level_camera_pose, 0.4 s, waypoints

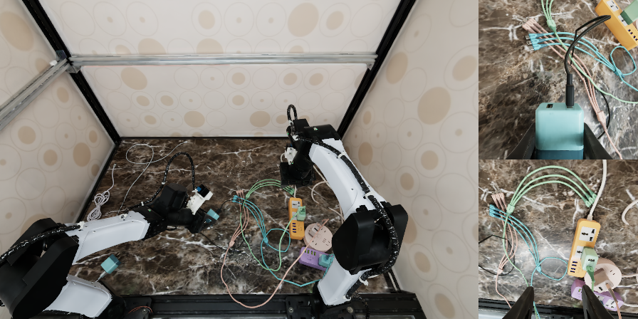R 173 602 394, -8 99 8, 100 8 5, 48. L -106 724 330, 67 69 27, 63 -34 -70, 40. Camera 798, 0 77 64, 100 0 0
R543650349492599508600508505048 L473681333567569527563466430040

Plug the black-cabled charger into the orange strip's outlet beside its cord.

R510644361465589530592527530048 L476672343584543533535502406000
